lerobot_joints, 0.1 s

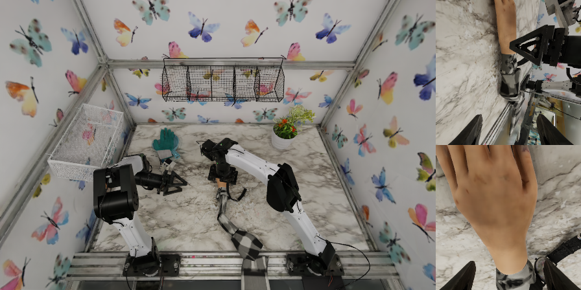R joints 48 141 130 -81 2 59, 320 35 66, -1 -3 -100, -22 -98 3, 78. L joints 13 106 63 -71 62 26, 272 215 116, 0 -91 -42, 1 -42 91, 59. Camera -122 70 881, 63 -1 -78, -1 -100 1
{"right_j1.pos": 47.6, "right_j2.pos": 140.6, "right_j3.pos": 129.9, "right_j4.pos": -81.1, "right_j5.pos": 1.8, "right_j6.pos": 59.3, "right_grip.pos": 85, "left_j1.pos": 12.7, "left_j2.pos": 106.3, "left_j3.pos": 62.9, "left_j4.pos": -70.8, "left_j5.pos": 62.2, "left_j6.pos": 26.0, "left_grip.pos": 64}

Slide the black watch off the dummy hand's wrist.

{"right_j1.pos": 46.9, "right_j2.pos": 133.6, "right_j3.pos": 125.3, "right_j4.pos": -82.8, "right_j5.pos": 0.3, "right_j6.pos": 67.1, "right_grip.pos": 85, "left_j1.pos": 12.7, "left_j2.pos": 106.3, "left_j3.pos": 62.9, "left_j4.pos": -70.8, "left_j5.pos": 62.2, "left_j6.pos": 26.0, "left_grip.pos": 65}
